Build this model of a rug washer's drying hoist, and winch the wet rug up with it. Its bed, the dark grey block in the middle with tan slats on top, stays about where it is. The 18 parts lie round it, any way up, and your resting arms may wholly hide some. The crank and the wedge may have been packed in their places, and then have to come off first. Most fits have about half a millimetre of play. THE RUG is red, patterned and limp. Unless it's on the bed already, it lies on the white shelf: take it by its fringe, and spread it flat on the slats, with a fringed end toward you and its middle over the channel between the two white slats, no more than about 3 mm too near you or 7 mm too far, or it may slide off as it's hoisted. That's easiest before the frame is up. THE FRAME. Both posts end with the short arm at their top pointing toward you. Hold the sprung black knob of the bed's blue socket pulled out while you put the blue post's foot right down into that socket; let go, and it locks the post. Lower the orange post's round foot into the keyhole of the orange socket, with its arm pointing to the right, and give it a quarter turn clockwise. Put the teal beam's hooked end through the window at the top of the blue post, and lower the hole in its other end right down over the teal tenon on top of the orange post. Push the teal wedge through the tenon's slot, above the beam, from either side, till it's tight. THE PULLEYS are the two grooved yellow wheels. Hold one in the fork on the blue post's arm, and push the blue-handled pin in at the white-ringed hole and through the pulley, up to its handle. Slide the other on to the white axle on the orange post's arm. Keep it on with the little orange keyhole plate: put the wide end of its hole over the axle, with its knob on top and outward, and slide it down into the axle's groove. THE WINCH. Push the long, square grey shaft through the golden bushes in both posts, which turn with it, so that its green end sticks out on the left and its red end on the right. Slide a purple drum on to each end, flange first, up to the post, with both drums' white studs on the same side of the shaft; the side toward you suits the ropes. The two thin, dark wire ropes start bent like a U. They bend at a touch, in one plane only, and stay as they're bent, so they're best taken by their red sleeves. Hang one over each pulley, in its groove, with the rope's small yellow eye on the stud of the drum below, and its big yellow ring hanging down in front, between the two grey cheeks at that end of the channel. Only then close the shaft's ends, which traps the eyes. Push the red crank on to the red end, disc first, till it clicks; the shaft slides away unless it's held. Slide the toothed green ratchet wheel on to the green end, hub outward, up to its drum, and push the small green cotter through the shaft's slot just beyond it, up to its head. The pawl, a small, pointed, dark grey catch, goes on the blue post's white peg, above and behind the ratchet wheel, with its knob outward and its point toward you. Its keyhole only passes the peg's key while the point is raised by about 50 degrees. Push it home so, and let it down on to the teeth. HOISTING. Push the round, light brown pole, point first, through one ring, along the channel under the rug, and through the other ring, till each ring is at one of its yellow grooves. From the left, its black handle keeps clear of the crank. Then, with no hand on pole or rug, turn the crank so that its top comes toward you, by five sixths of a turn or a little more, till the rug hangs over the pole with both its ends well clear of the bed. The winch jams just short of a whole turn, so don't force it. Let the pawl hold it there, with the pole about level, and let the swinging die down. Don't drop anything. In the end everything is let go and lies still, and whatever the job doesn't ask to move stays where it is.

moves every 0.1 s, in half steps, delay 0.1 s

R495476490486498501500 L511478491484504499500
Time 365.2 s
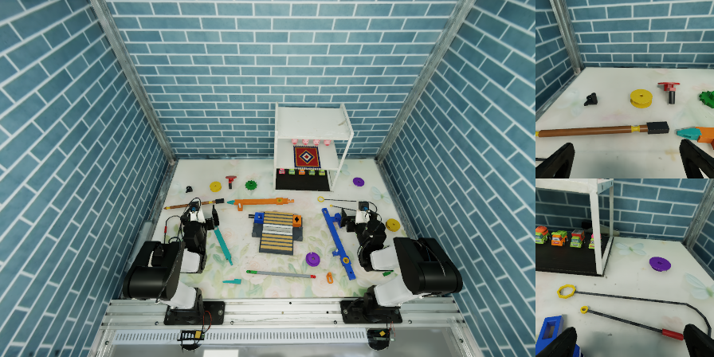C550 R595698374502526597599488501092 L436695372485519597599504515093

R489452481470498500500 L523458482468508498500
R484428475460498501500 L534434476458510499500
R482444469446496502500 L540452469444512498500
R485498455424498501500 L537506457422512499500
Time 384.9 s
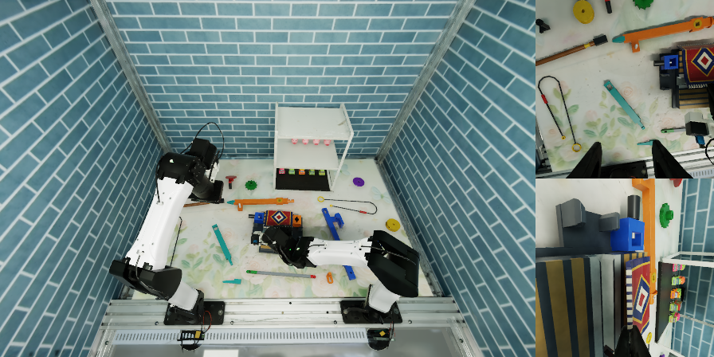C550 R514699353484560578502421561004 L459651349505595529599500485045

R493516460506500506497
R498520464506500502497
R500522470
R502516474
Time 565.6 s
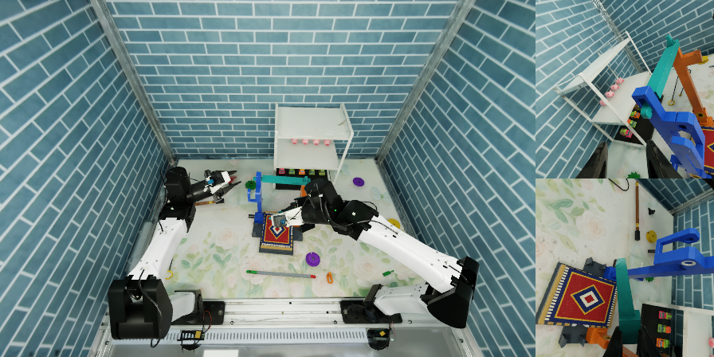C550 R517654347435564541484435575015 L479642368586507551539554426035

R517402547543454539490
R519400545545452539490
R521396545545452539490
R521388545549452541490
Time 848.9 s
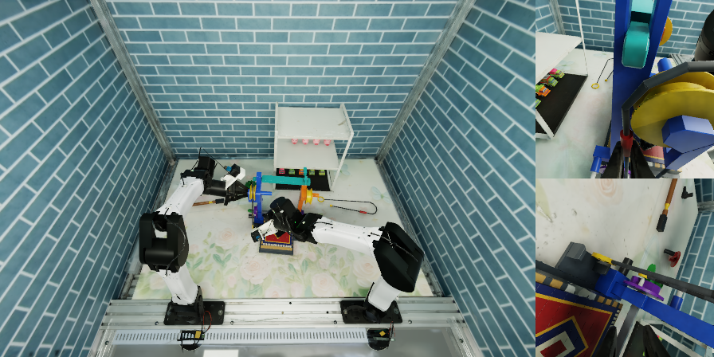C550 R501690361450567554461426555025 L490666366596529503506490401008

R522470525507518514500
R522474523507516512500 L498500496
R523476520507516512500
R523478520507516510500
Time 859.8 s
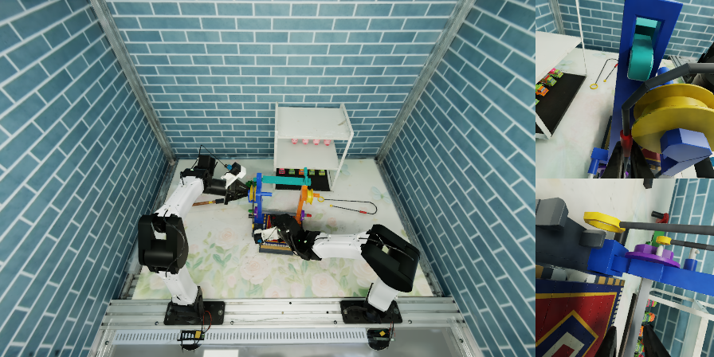C550 R508696364461551577476414545025 L490664365595530503507488401008

L500504496
L500504496
hold
hold
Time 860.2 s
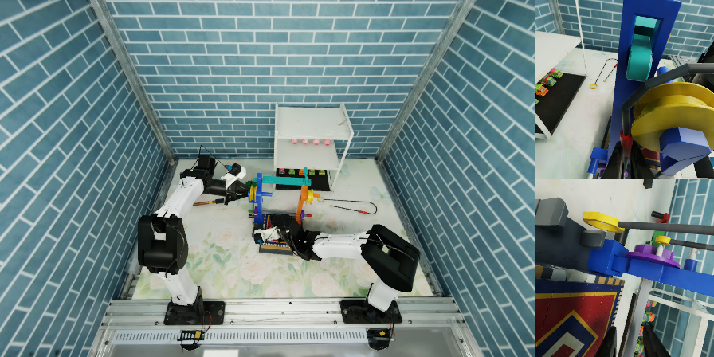C550 R508696364461551577476414545025 L490664365595530503507488401008

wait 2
L502500500
L504498500
L506498500
L508498499
L508498499
L508498499
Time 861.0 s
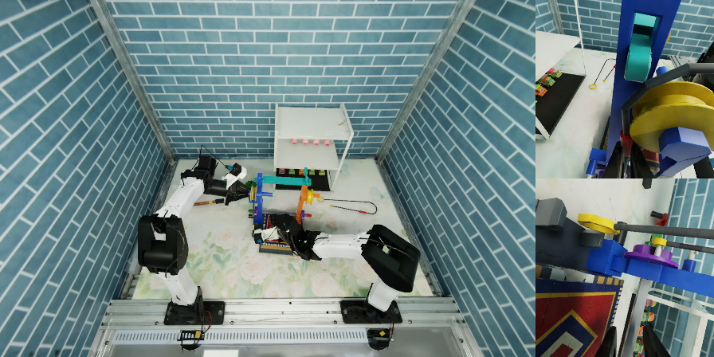C550 R508696364461551577476414544025 L491665365595530503507487401008

L508498499
L506498500
L506496500
L504496500
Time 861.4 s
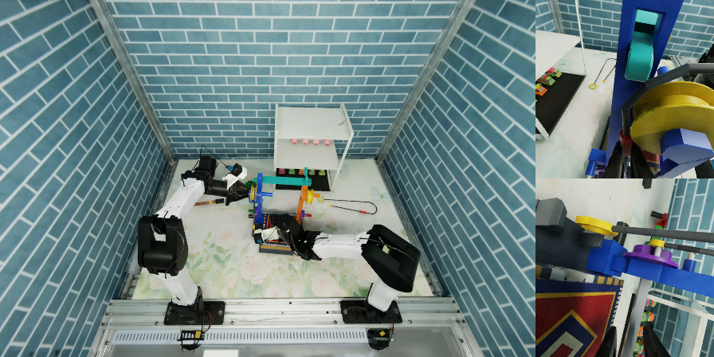C550 R508696364461551577476414544025 L491665365595530503508487401008

L504496500
L504496500
L504496500
L504496500
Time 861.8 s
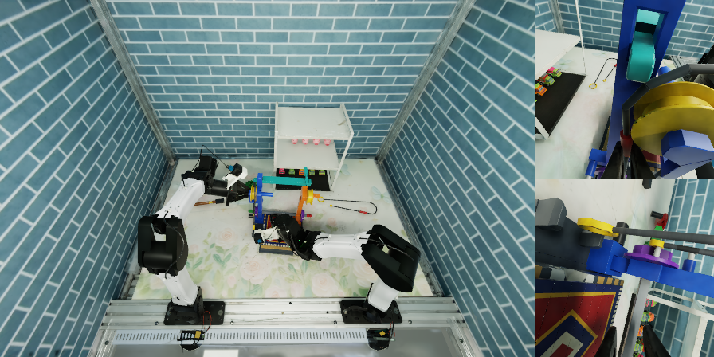C550 R508696364461551577476414544025 L491665365595530503508487401008

L502496500
L502496500
L502494500
L502496498
L502496500
L502496500
L502496500
L502496500
L502496500
L502496498
L502496500
L500496500
L500496500
L502496500
L500496500
L500496500
L500496500
L500496498
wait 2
L500496500498500498493
L500498500498500496493
hold
L500498498500500494493
L500498498499500492493
L500498498499500490493
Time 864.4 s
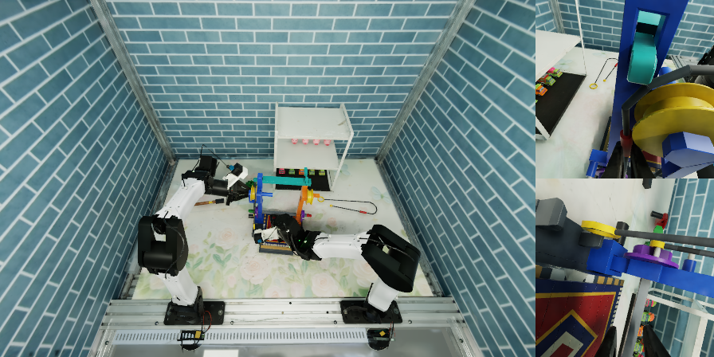C550 R508696364461551577476414544025 L492665365595530504508488401008

L500500496497500490493
L500500496497500492493
L498500496
L498500496
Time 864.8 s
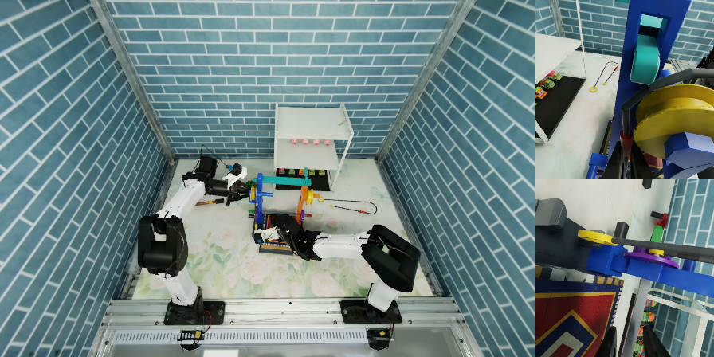C550 R508696364461551577476414544025 L492665365596527503507487401008

L498500496
L498500496
L498500496
hold
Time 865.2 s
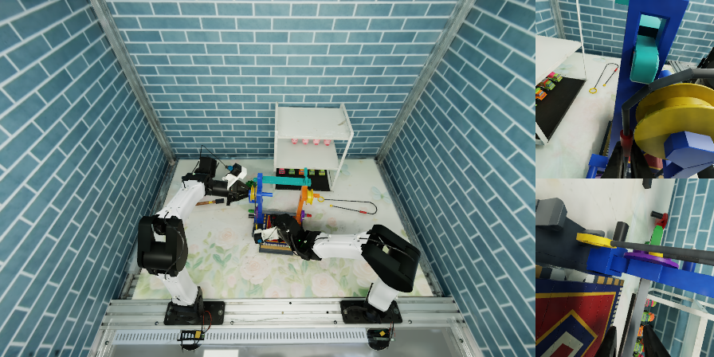C550 R508696364461551577476414544025 L492665365597526504507487401008

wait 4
L498502498
L498504498
L498506500500500498493
L496508502
L496510502
L498512504
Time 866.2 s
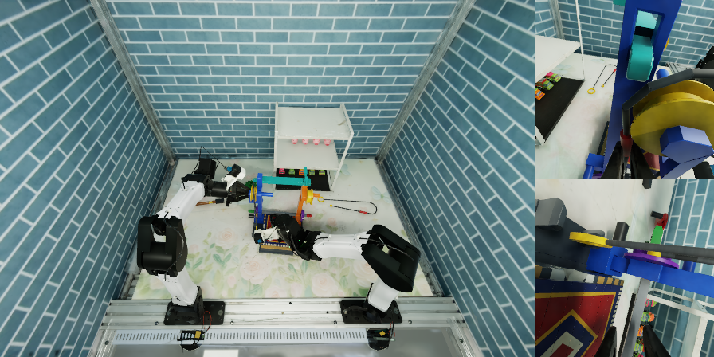C550 R508696364461551577476414544025 L492665364597524503507485401008

L498514504502500500493
L498518504
L498518506
L499520508
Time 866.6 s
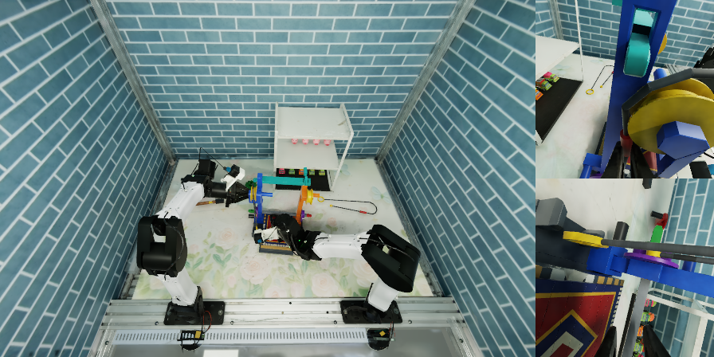C550 R508696364461551577476414544025 L491665364597523503506484401008

L501520508
L499520508
L501518508
L499518510
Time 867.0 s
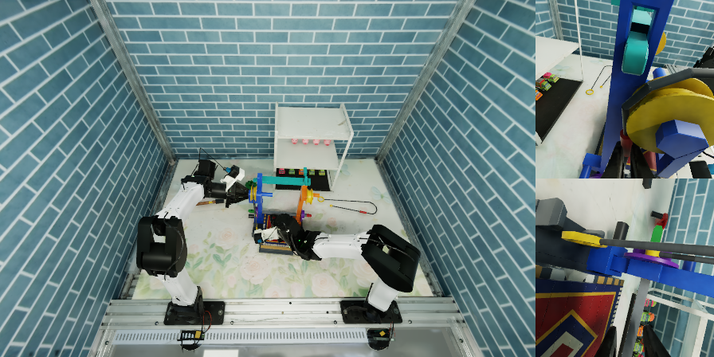C550 R508696364461551577476414544025 L491665364597523503506484401008

L499518510
L499518510
L499518508
L499518508
L499518508
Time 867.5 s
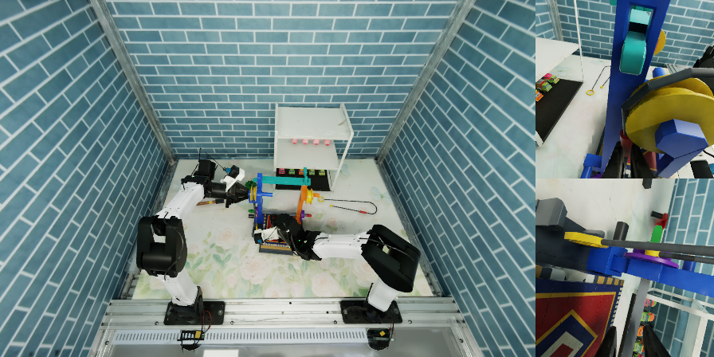C550 R508696364461551577476414544025 L491665364597523503506486401008

L499514508
L501514508
L501514508
L500514506
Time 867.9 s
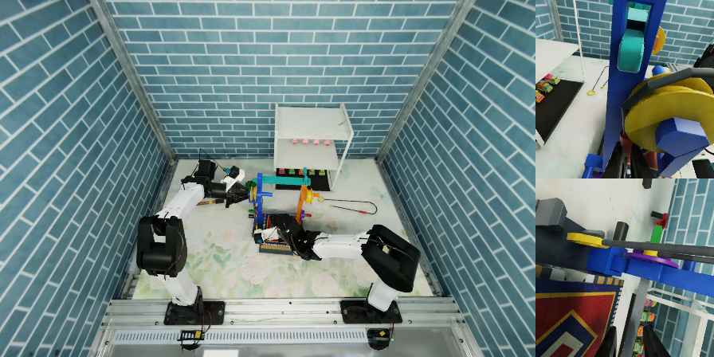C550 R508696364461551577476414544025 L491666364597522503506487401008

L500510504
L500506504
L498504502
L498504502
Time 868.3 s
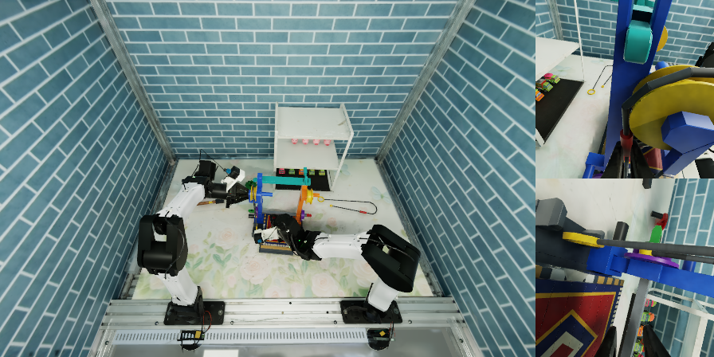C550 R508696364461551577476414544025 L491667364597522503506487401008

hold
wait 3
L500504502
L502504502
L502504504498498504493
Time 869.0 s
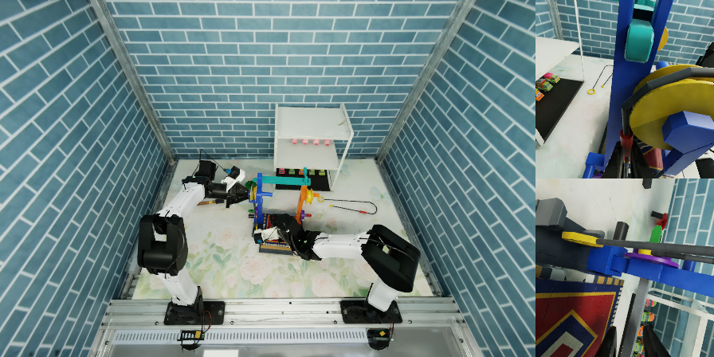C550 R508696364461551577476414544025 L491667364597523503506487401008

L504506504
L502504504
L502504502
hold
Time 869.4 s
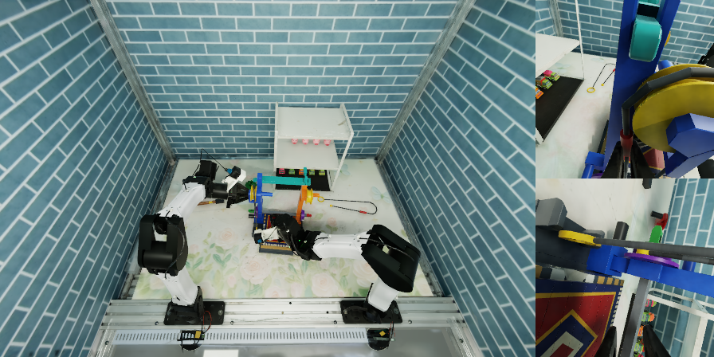C550 R508696364461551577476414544025 L492668365597524503506485401008

hold
hold
hold
hold
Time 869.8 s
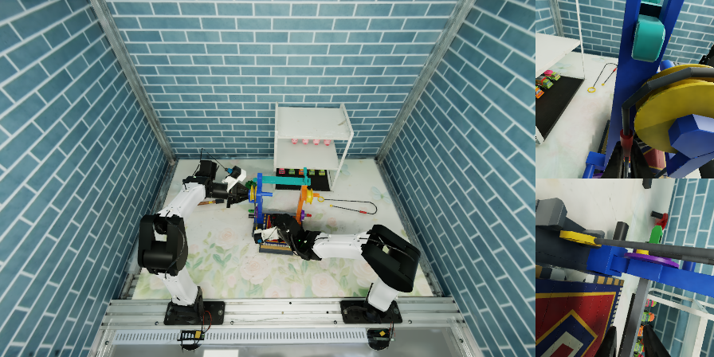C550 R508696364461551577476414544025 L492668365597524503507486401008

hold
hold
hold
hold
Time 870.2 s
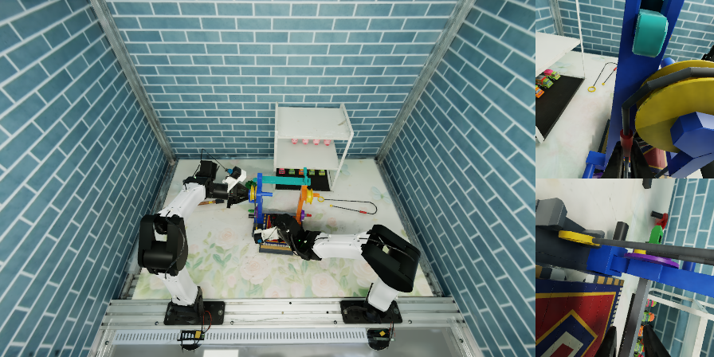C550 R508696364461551577476414544025 L492668365597524503507486401008

hold
L500498500502500502516
L500498500502500502516
L500496500502500502513
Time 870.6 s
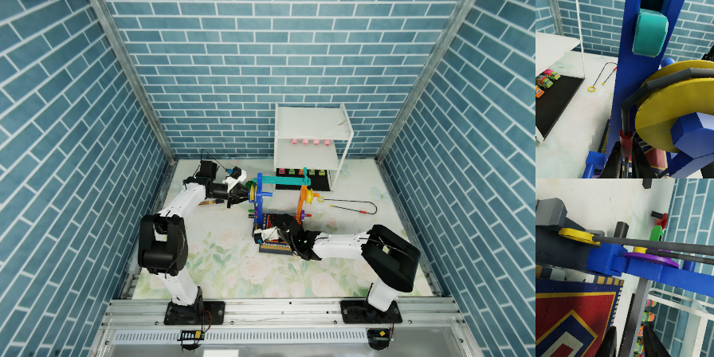C550 R508696364461551577476414544025 L492668365597524503507486401016

L498496500
L498496500
L498496500
L486492499
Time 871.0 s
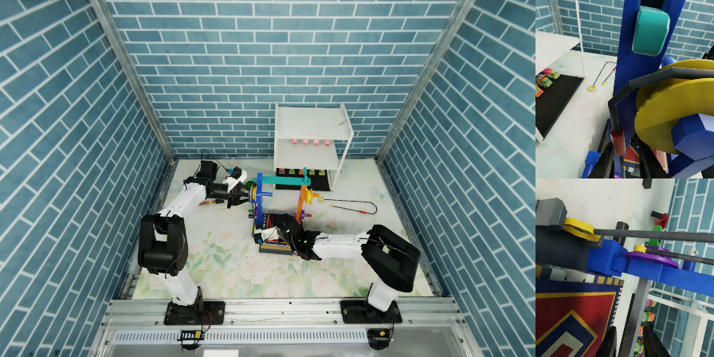C550 R508696364461551577476414544025 L492669365597525503507486401023

L476488500
L470486500
L474492502
L480500499
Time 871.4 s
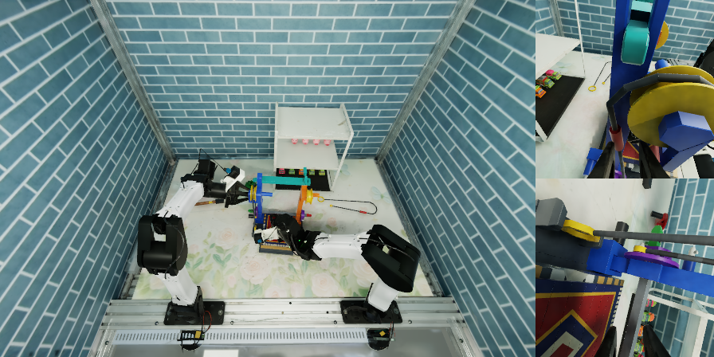C550 R508696364461551577476414544025 L490666364597526504507488401023

L482504499
L480502501
L478498503
L478496501
